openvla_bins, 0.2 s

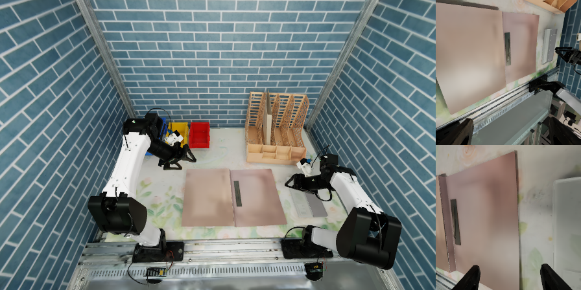R 344 189 827, -46 31 83, 88 31 37, 58. L -123 72 696, 63 47 61, 77 -42 -48, 74. Camera 848, 1 -67 -75

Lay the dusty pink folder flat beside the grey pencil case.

done
